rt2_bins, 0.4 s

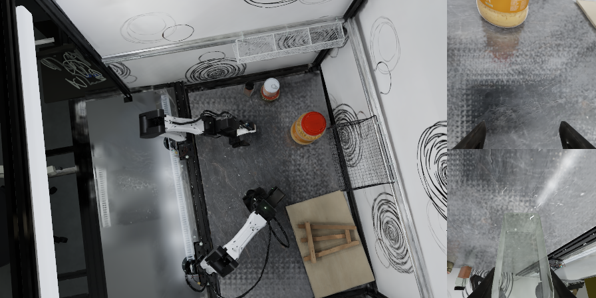R 265 -23 136, -16 38 -91, -93 -38 1, 44. L 303 245 96, 72 -25 -65, -15 -97 20, 74. Camera 139 -16 1537, 3 15 -99, 98 -18 0

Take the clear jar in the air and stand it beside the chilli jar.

0 128 128 128 128 128 128 255 121 98 126 127 114 94 45
